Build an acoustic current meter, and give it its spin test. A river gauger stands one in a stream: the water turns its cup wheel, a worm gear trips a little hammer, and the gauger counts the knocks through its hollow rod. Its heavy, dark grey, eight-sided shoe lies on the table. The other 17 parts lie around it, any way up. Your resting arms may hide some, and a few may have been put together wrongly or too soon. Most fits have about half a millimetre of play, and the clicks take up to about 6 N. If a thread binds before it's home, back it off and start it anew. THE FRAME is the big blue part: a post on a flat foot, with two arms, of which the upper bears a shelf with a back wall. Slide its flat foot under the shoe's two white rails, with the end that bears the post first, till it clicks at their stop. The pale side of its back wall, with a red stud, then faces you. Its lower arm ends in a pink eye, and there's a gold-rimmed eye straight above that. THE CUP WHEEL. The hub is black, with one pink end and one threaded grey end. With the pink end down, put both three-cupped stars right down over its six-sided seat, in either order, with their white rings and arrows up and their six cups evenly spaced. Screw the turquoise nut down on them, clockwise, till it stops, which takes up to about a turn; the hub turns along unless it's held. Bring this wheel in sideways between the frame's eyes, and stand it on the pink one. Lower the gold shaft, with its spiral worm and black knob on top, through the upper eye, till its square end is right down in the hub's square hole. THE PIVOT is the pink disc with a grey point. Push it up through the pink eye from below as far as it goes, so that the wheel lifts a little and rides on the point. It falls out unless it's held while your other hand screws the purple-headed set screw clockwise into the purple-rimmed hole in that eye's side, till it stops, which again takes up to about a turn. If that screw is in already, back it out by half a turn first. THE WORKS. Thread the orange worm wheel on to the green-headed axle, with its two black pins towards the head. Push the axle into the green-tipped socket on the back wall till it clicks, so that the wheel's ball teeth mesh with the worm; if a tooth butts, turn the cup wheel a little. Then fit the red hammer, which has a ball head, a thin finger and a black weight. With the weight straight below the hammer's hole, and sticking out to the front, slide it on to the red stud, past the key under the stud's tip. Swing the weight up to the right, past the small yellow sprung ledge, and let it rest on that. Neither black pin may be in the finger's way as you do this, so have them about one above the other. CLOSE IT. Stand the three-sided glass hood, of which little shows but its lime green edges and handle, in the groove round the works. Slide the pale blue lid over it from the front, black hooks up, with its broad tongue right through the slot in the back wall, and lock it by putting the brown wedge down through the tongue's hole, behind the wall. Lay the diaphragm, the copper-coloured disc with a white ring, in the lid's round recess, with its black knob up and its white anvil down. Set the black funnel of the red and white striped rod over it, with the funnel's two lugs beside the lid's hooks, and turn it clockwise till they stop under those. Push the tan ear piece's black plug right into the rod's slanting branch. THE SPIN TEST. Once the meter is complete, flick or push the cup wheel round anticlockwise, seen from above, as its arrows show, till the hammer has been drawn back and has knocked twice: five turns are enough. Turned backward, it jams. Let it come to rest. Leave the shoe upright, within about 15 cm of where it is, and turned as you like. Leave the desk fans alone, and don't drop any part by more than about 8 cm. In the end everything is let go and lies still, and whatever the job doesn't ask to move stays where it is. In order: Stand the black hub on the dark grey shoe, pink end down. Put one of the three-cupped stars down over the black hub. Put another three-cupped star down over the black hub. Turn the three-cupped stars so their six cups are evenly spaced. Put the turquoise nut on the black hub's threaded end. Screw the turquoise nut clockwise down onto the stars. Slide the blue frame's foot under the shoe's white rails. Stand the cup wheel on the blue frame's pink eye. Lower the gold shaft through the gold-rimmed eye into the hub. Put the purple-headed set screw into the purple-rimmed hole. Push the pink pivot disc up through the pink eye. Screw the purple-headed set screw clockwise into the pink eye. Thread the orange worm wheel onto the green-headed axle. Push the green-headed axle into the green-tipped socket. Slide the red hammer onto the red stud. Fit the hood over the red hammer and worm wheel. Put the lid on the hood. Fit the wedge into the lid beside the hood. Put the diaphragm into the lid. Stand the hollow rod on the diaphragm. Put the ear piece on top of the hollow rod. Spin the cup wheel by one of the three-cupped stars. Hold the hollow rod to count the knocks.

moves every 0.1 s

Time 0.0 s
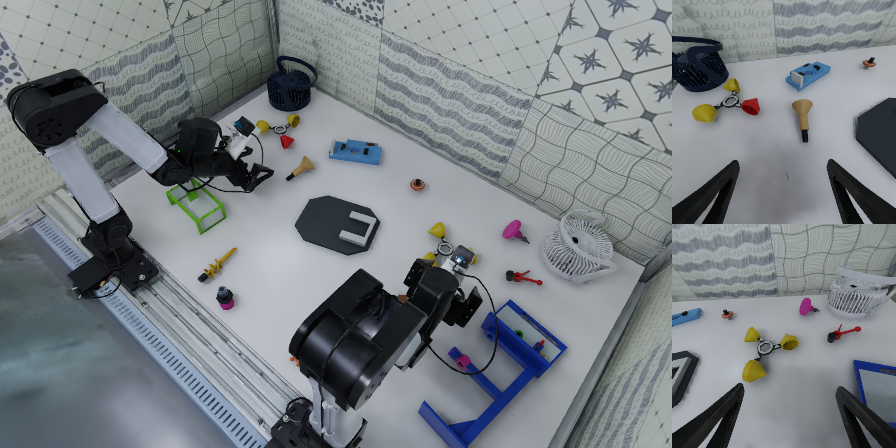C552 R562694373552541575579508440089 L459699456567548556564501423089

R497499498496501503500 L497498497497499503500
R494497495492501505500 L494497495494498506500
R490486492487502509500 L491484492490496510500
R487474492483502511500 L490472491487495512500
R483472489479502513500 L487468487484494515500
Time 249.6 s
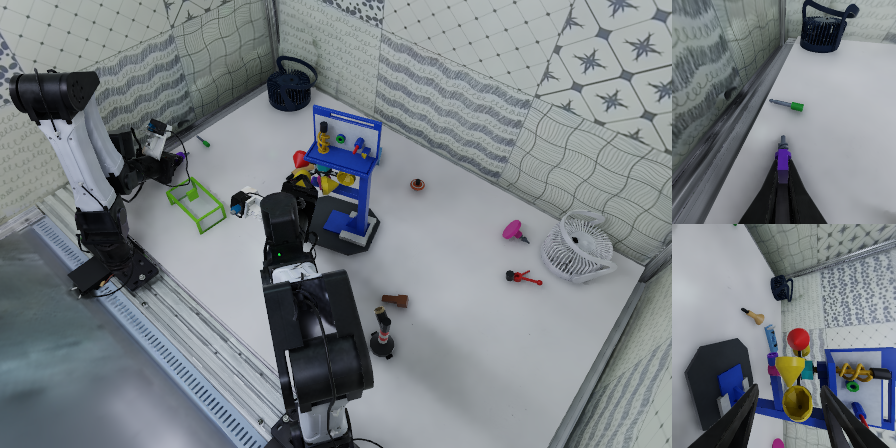C552 R486670405507522597524405520059 L401712472540546580590497457008

hold
hold
hold
L500500497498499500493
L500500496496499500493
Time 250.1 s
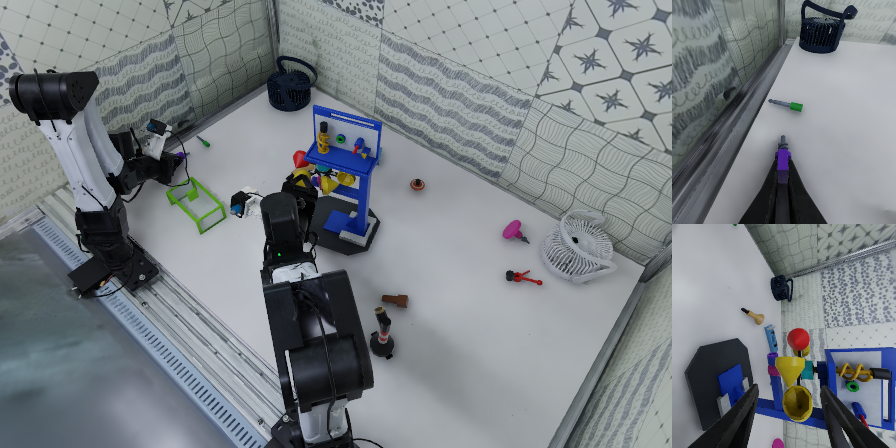C552 R486670405507522597524405520059 L401711472540546579590497456008

L502489498496499500493
L504481500496499499493
L516475509495501496493
L527476516492503494493
L534484519489504492493
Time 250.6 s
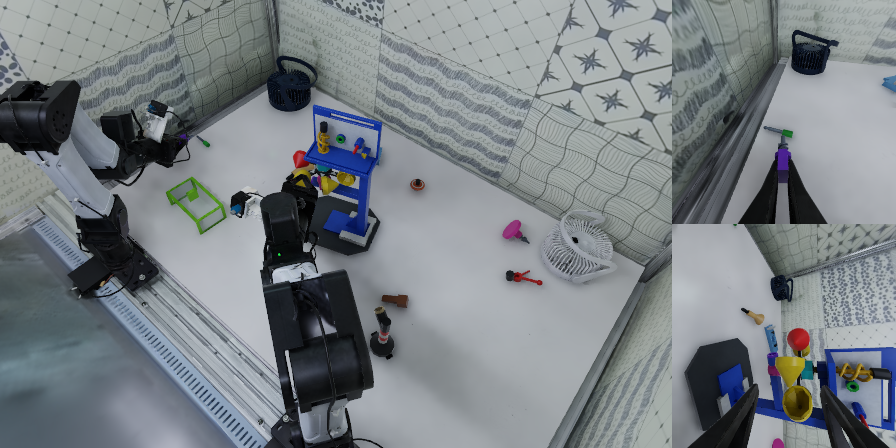C552 R486670405507522597524405520059 L408699476546542578587495452008

L532489518488503492493
L529492517488502493493
L536486521490504492493
L544480525491507490493
L548476526491508489493
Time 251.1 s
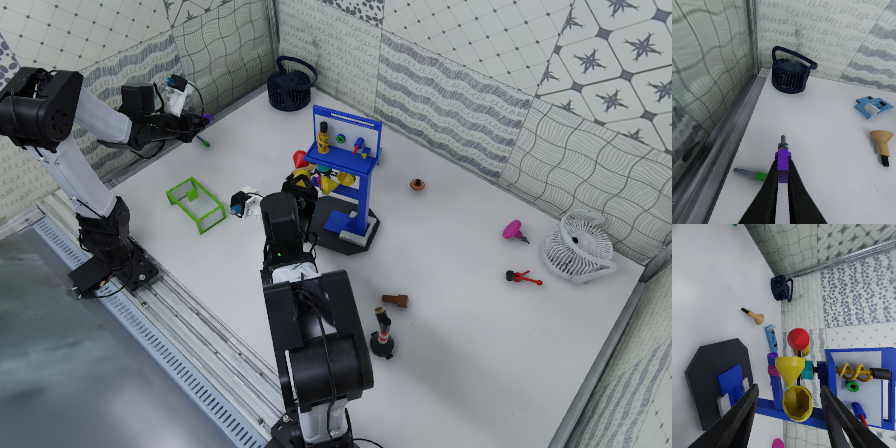C552 R486670405507522597524405520059 L423690486558541570581482444008

L549475524491509489493
L544482506488512489493
L539489489486514490493
L533497471483517491493
L532500462482518491493
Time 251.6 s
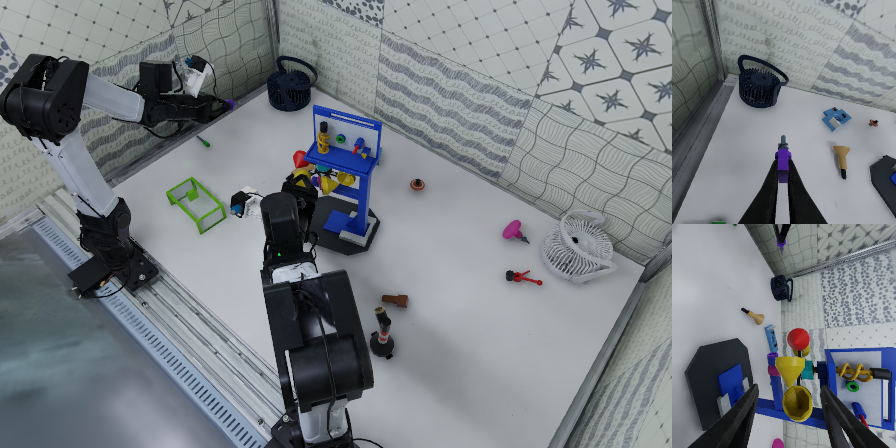C552 R486670405507522597524405520059 L438683487573541555568466435008

L531498458482519490493
L531493457483520490493
L531492457483520490493
L531493457483520490493
L530493457483520490493
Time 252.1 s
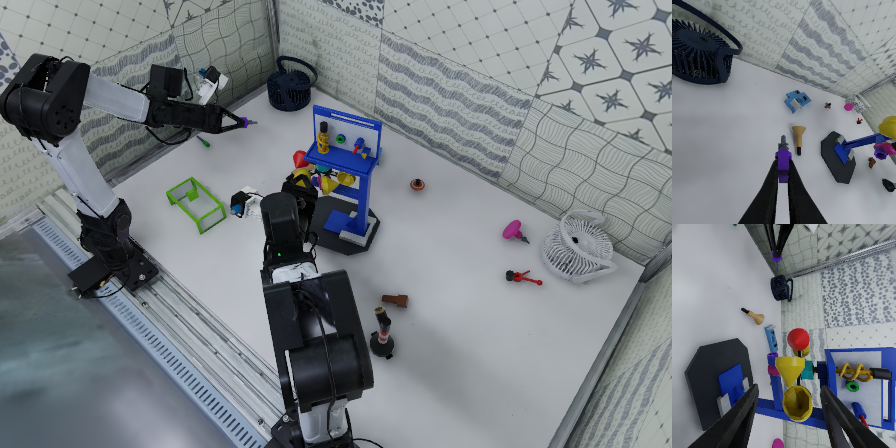C552 R486670405507522597524405520059 L449684472587540527547445431008

L529492457483520490493
L529493458483520490493
L529494458483520490493
L529495459483520490493
L529494460484520490493
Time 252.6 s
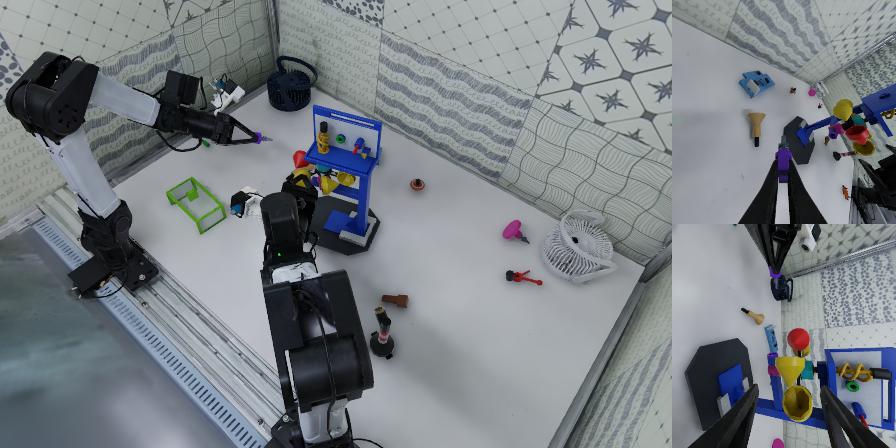C552 R486670405507522597524405520059 L459683456595532498523428435008

L528493460484520489493
L527493460485520489493
L526494459484521489493
L525495458484521490493
L524497459484520492493
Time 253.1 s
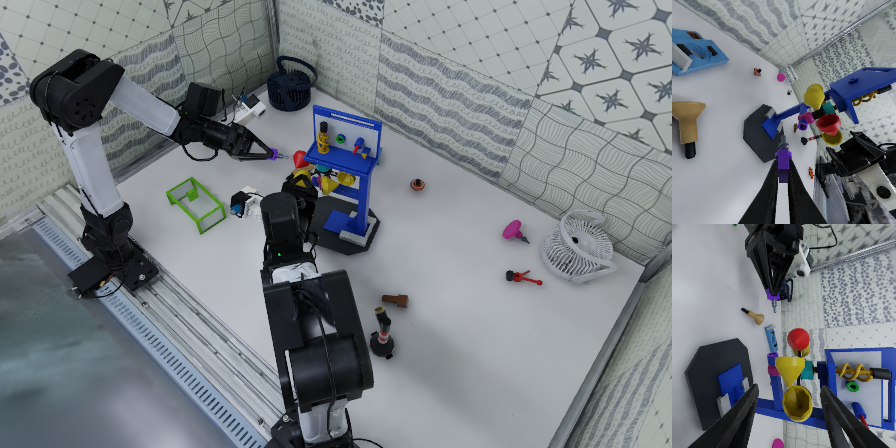C552 R486670405507522597524405520059 L470683441594518470499415448008

L521497463486517493493
L516496471490514494493
L515496478493509495493
L515495485495506496493
L515496488496504497493
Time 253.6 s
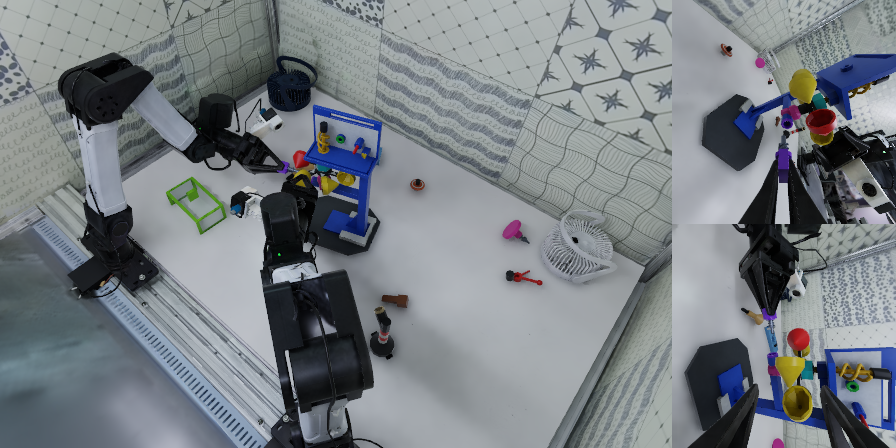C552 R486670405507522597524405520059 L476683432589508456487410459008

L513498490497503498493
L511498492498502498493
L509499494
L510500495
L511501496
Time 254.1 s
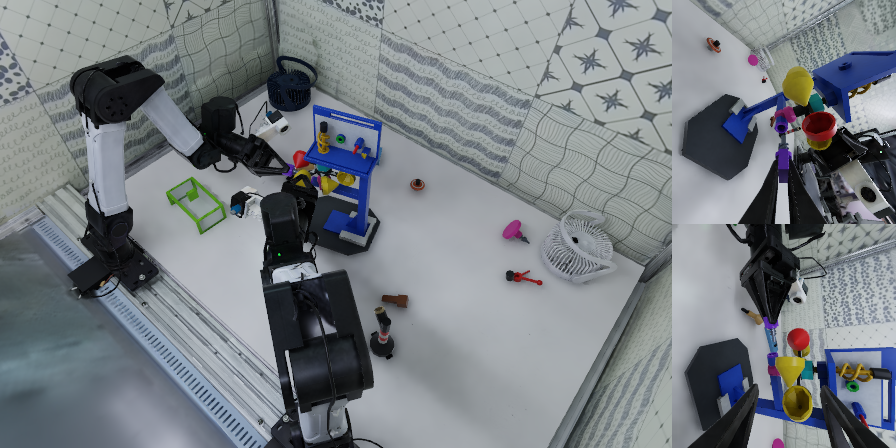C552 R486670405507522597524405520059 L479682429588505453484409461008

L512503496
L511503498
L509502501
L507501502
L507501503
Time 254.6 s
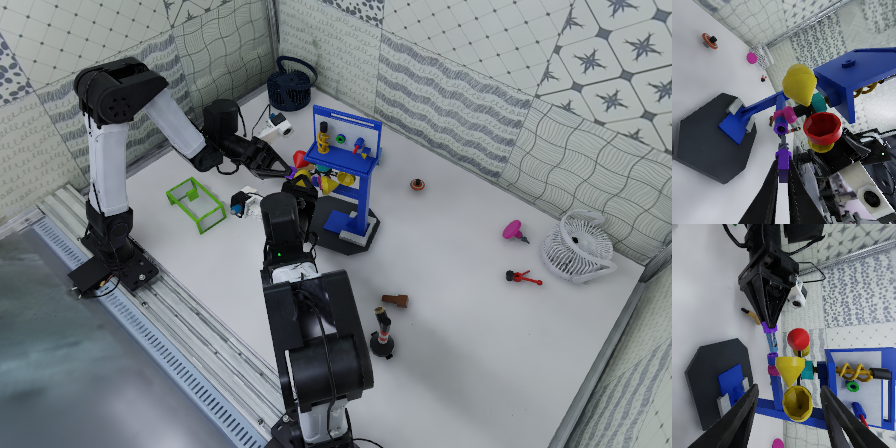C552 R486670405507522597524405520059 L480682427588505452484409462008

L507501502
L507501502
L505501502
L503501501
hold
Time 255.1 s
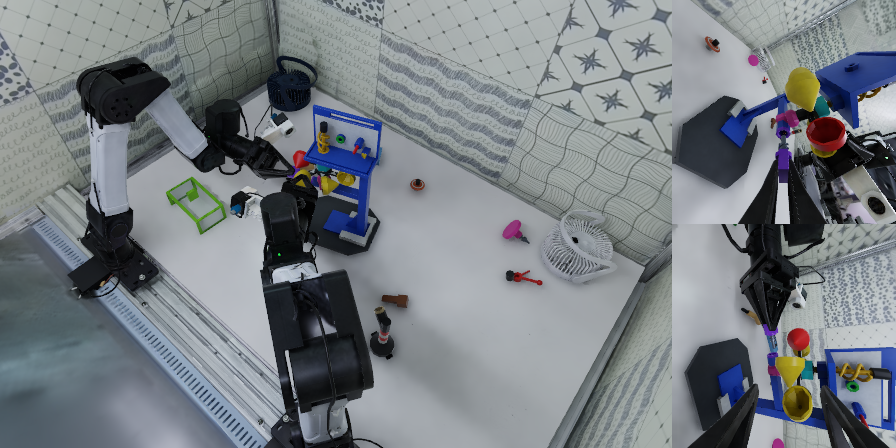C552 R486670405507522597524405520059 L482682428588505453485409462008

hold
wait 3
L501500499
L502500498500501500493
L502501497499502501493
L503502496
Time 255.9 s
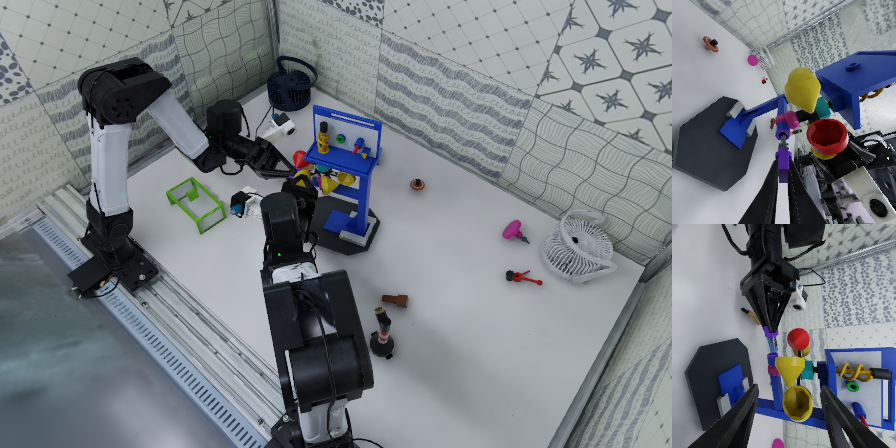C552 R486670405507522597524405520059 L483682428588505453484409461008

L502502497
L502503497
L504503498
L506502498
L507502497
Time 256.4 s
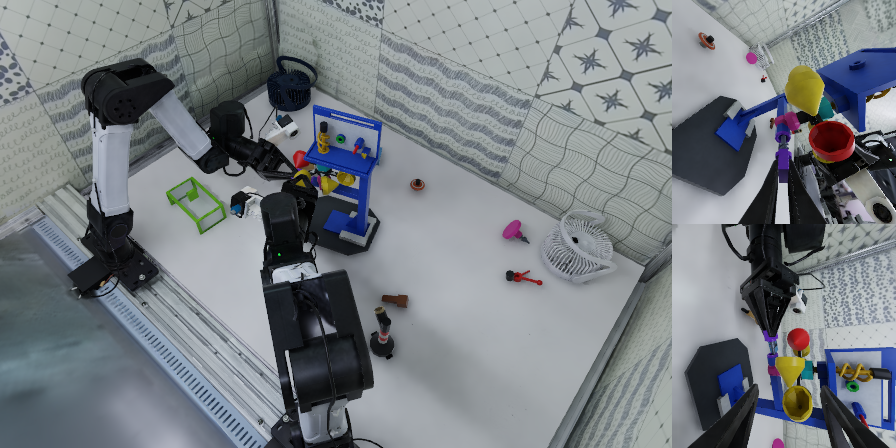C552 R486670405507522597524405520059 L485683426587505452484409462008

L508501497
L506501498
L504501499
hold
hold
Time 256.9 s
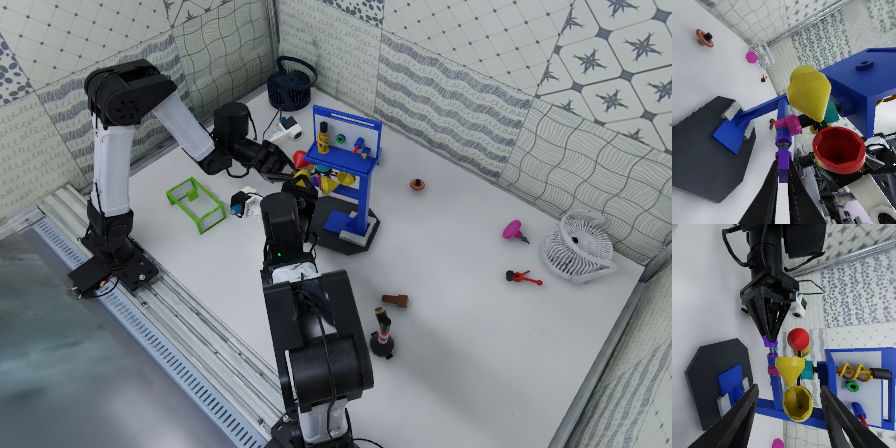C552 R486670405507522597524405520059 L486683425587505452485409463008

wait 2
L501500500
L502500500
L503500499
L503499500
L503498500
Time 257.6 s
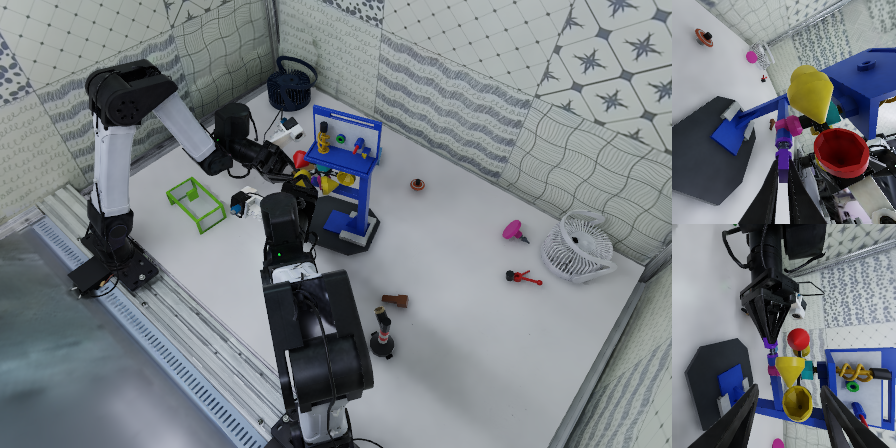C552 R486670405507522597524405520059 L487683425587505452485408463008

L502498499
L502499499
L502500498
L503500498
L504500498
L503500499
L502500500
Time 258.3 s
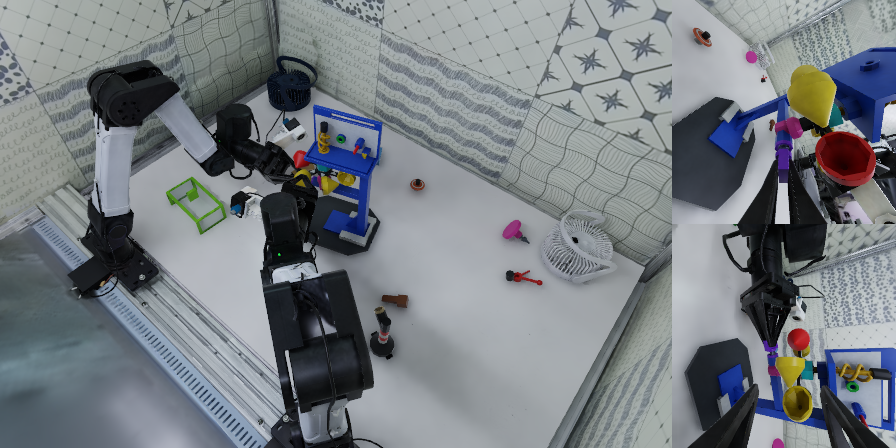C552 R486670405507522597524405520059 L488683424587505452485408463008

hold
hold
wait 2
L502500500499500500493
L502500499
L502500498
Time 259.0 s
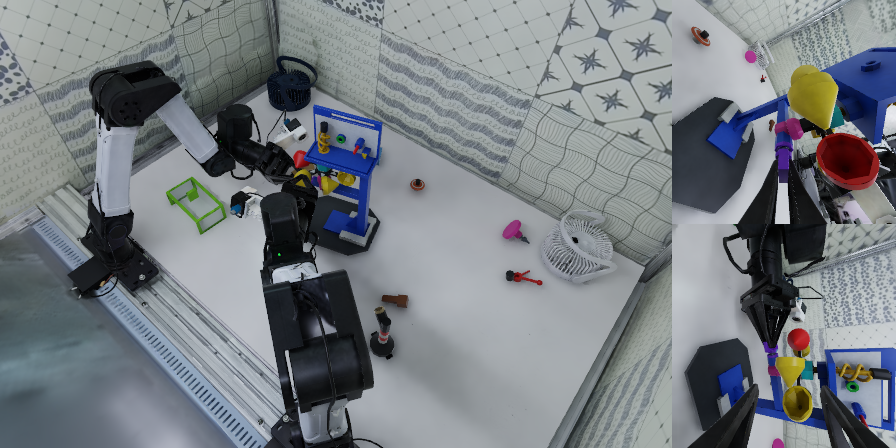C552 R486670405507522597524405520059 L489683424587505451485408463008

L502499498
L502499498
L501500498
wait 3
L500499499
L499499500
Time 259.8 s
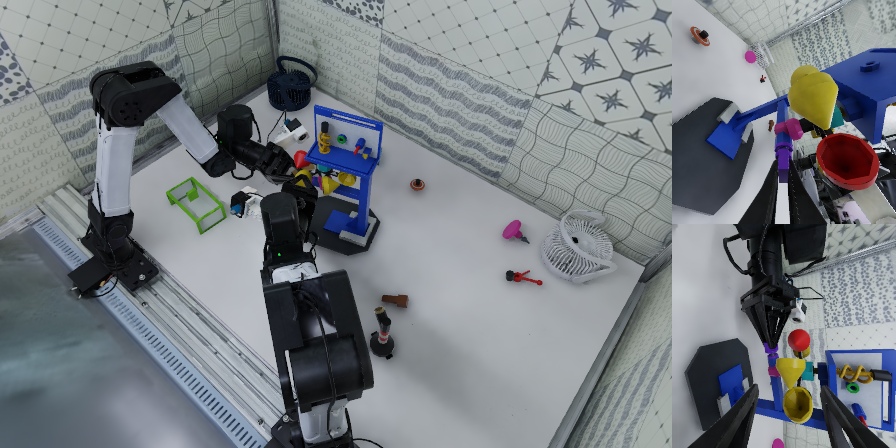C552 R486670405507522597524405520059 L489683424587505452485408463008

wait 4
L499499500500501500516
L499499500500501500516
L499499500500501500513
hold
hold
hold
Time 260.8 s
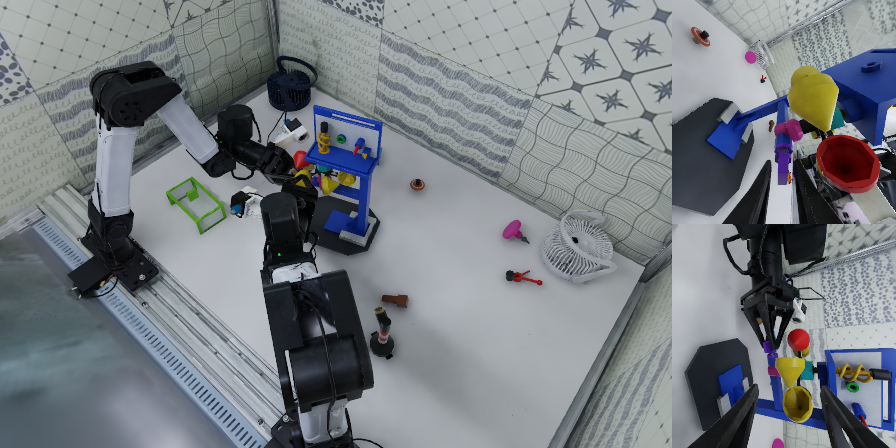C552 R486670405507522597524405520059 L489683424587505452485408463023

hold
hold
hold
hold
hold
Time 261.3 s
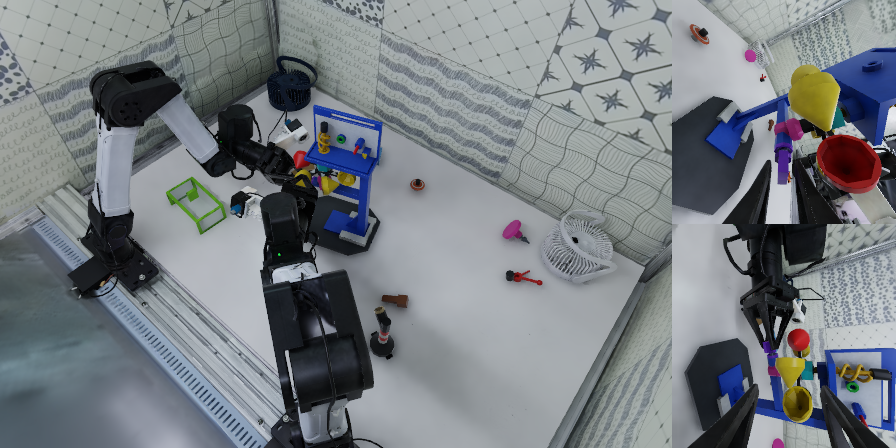C552 R486670405507522597524405520059 L489683424587505451485408464023

hold
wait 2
R498501490498501500510 L496499503
R496502480496503499510 L493500504
R491497468495504499506 L489500506
R490493461495505499500 L487499507
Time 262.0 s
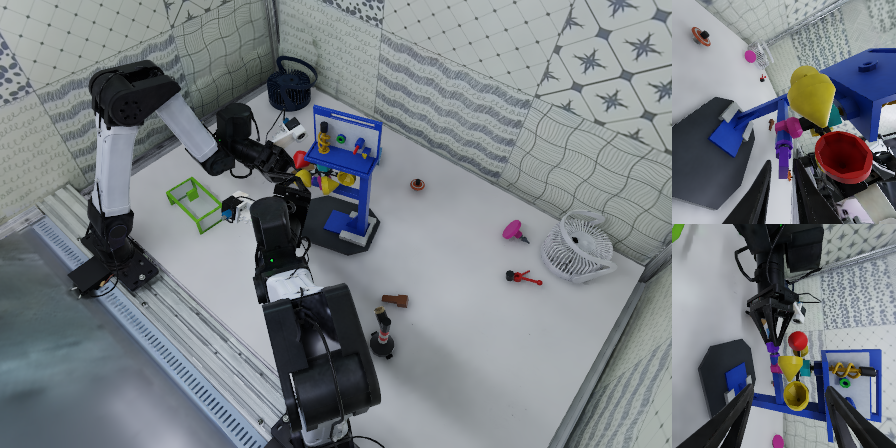C552 R482667399506522597523405520069 L488683425587505451484408463023

R492493460495506499500 L485500505
R495494460495506499500 L487499503
R496497460494507498500 L489500502
R495497460493507498500 L491500502500500501500
R501503471494507497500 L492501501
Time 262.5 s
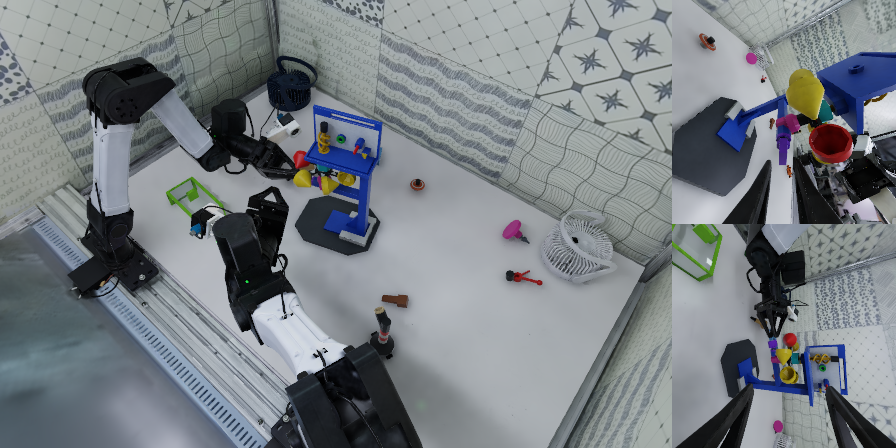C552 R474659384506523597524405521069 L484682428587505451484409463023

R507505472492507497500 L494501499
R510504471490506497500 L495502498
R524507477489506497500 L496503497
R537509488488506498500 L496502498
R543514497487506498500 L496502498
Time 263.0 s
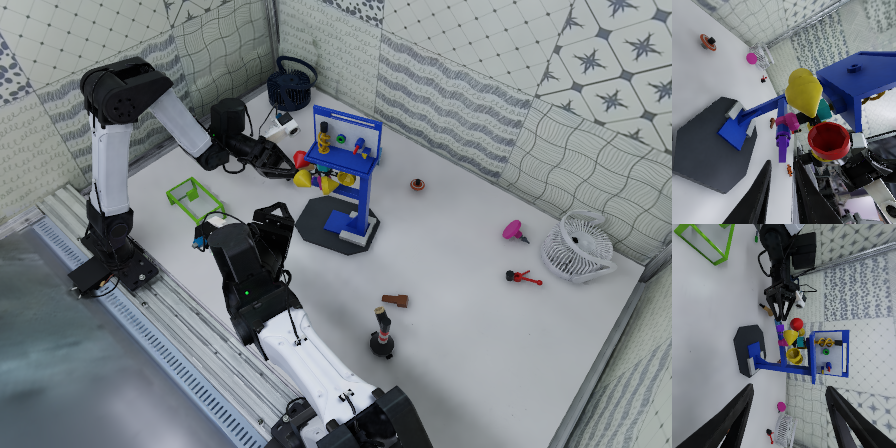C552 R481660377513532594524407528069 L484682428587505451484409462023

R542516500487504499500 L497501498
R537513501488502500500
R537510502489502500500
R537509503490501500500
R536510503490501500500
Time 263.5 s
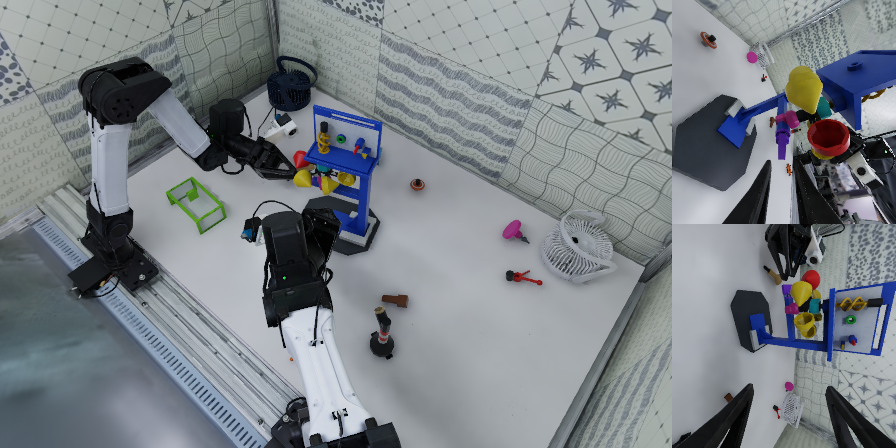C552 R500665377523544587528412537069 L483682427587505451485408463023

R536512504489500500500
R521508503492498500500
R521508504491498500500
R526509503491499501500
R537510504490501501500
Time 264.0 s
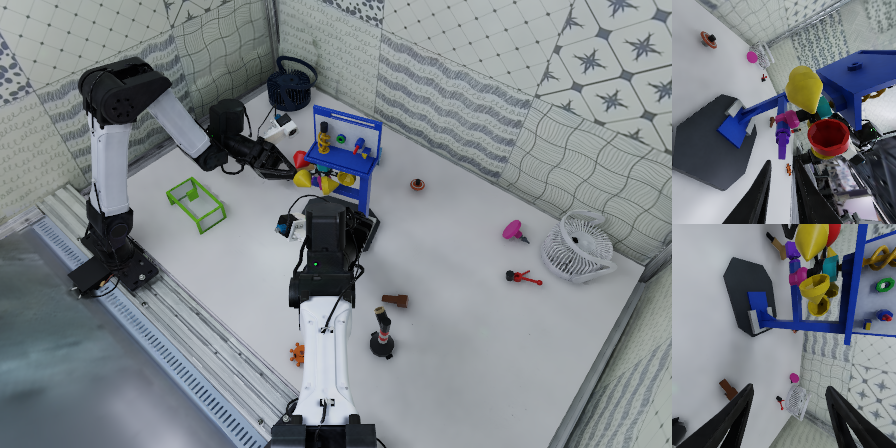C552 R514669378527553581531416544069 L483682427587505451485408463023

R540511504490502501500
R537512504489501501500
R536511504490501501500
R524508503492499500500
R524508502492500500500
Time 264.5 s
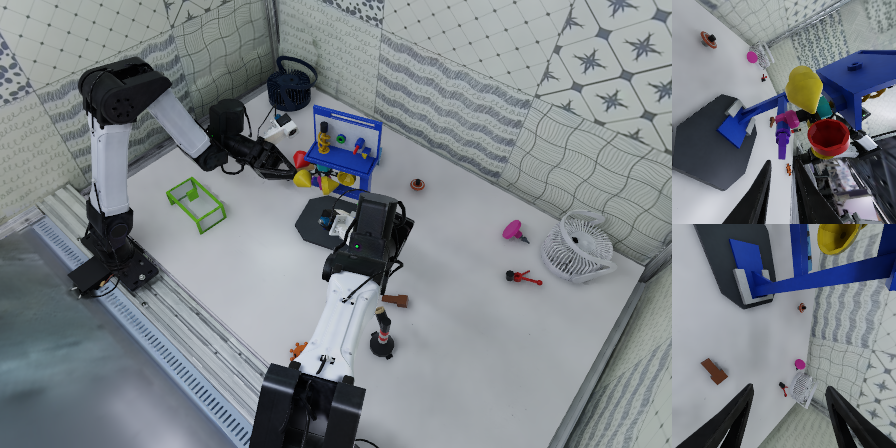C552 R530673380533561572536421550069 L483682427587505451485408463023

R529509502491500501500
R538511502490502501500
R529509500492502501500
R526510501491501501500
R529511501491501502500
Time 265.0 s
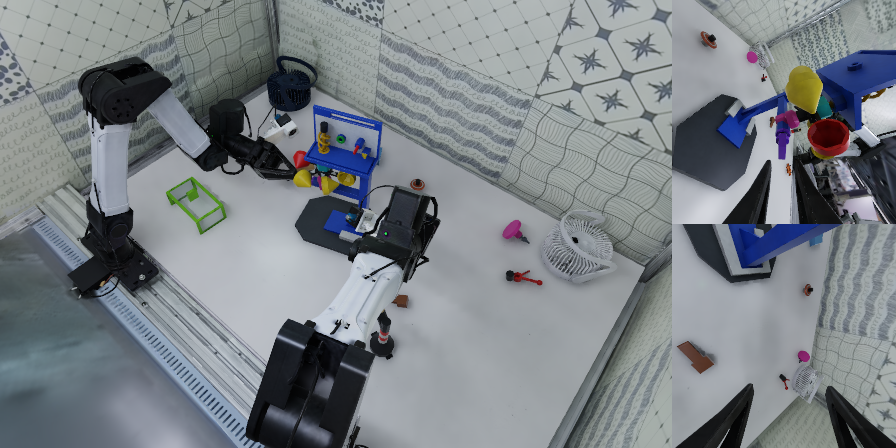C552 R543676381536567565539426555069 L483682427587505451485408463023

R539512502490503502500
R529511499492502501500
R525512503492501502500
R527514506492501503500
R535516511492502504500
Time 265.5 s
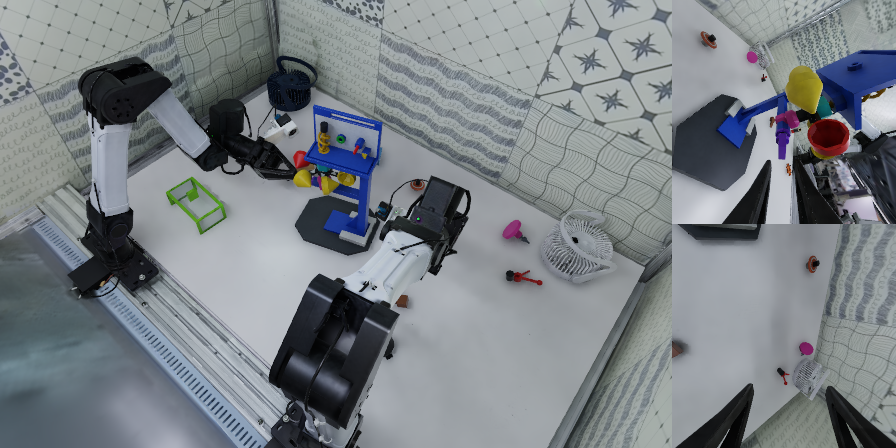C552 R557679383539572557543431558069 L483682427587505451485408463023

R538519512492503504500
R535520514493502505500
R532521516493501505500
R533522516493501506500
R533523515493502506500
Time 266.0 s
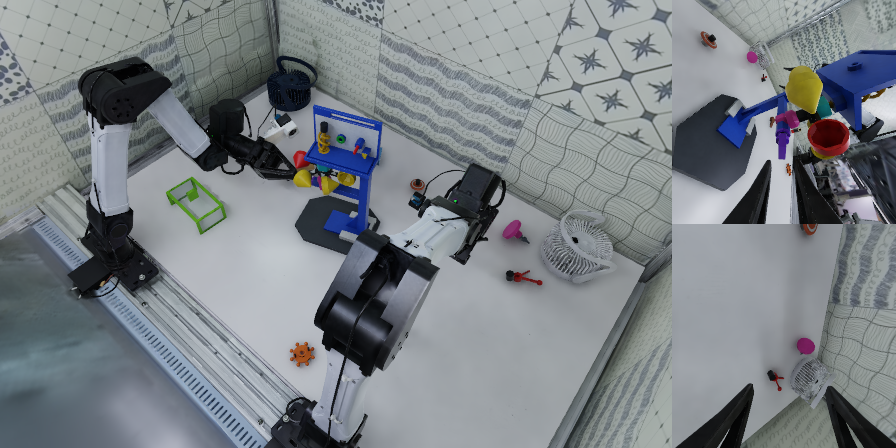C552 R573685392540576551549436559069 L483682427587505451485408463023

R532524514493502507500
R531525513492502507500
R531526513492502508500
R531527512492502508500
R529527510492503508500
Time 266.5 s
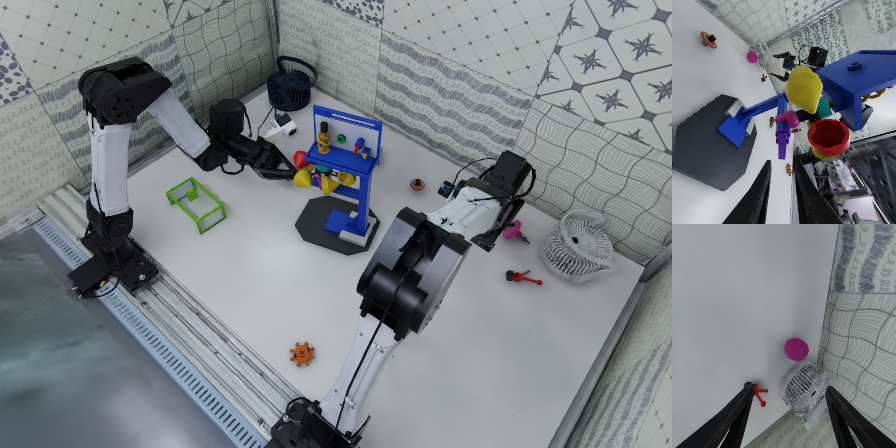C552 R588690401540580545554440559069 L483682427587505451485408463023

R525527506492503508500
R520525504492503507500
R516524500492502507500
R511522497493502507500
R509520496494502506500
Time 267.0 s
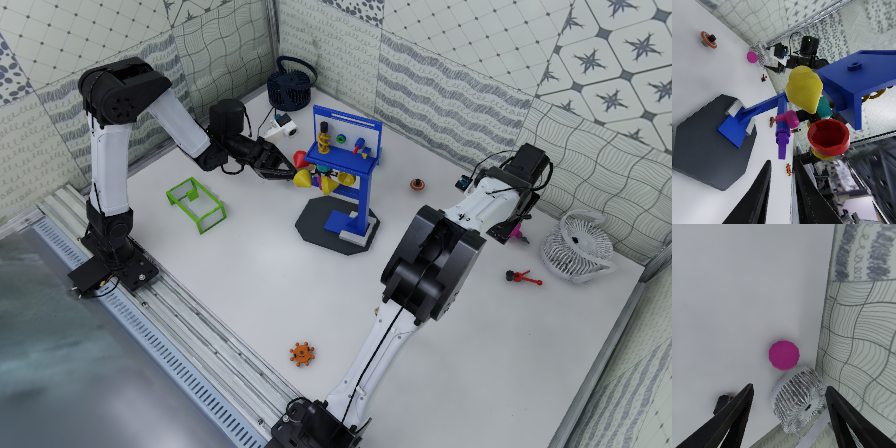C552 R597694407539582542557443559069 L483682427587505451485408463023

R507518495494502505500
R506516497495502505500
R506516496496501504500
R506517496496502504500
R506517495496502504500
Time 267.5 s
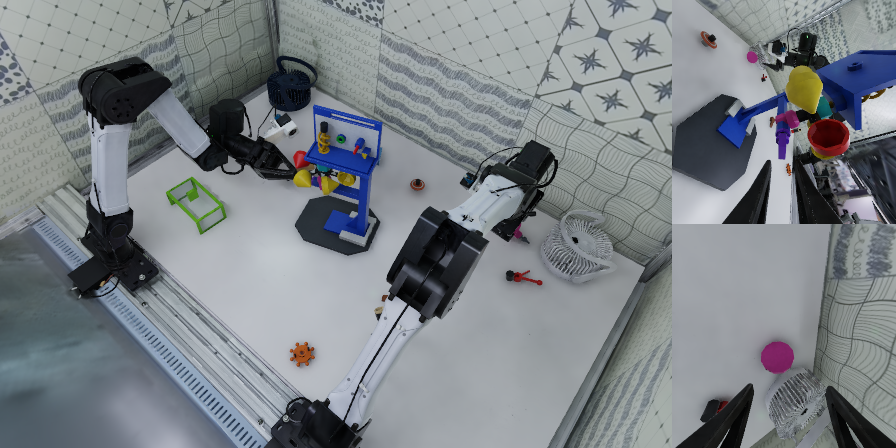C552 R600694409539582542557443559069 L483682427587505451485408463023

R507517497496502504500
R505516494496502504500
R502516492495501504500
R500516490495501504500
R501516491495501504500
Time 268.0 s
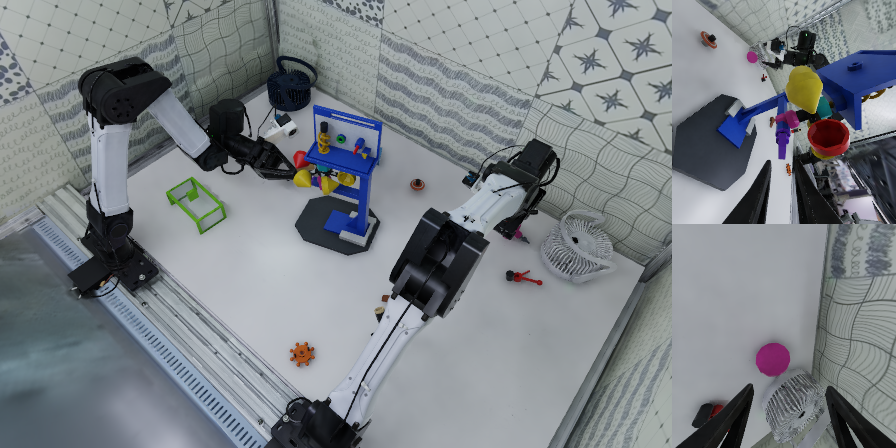C552 R601694410539582542557443559069 L483682427587505451485408463023

R501516491496501504500
R501515491496501504500
R500514492496501503500
R499510495497501503500
R499504498
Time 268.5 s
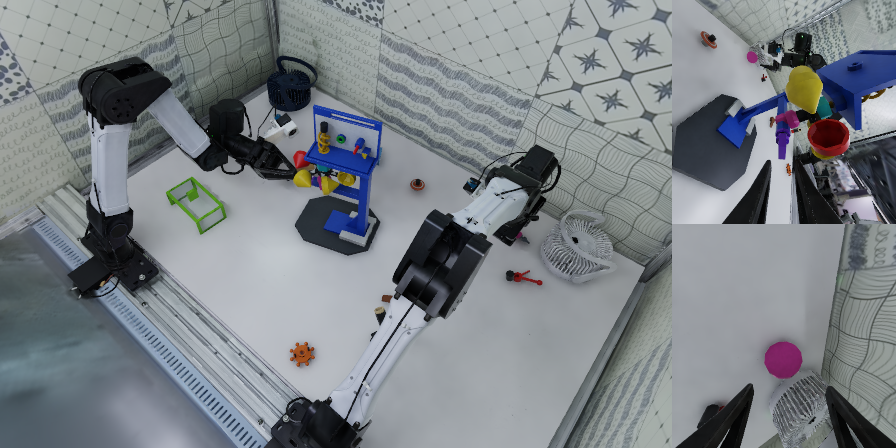C552 R601699408536585538560448561069 L483682427587505451485408463023

hold
R500497501
R500497501
R500498501
R500498501
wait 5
R502502504502500498500
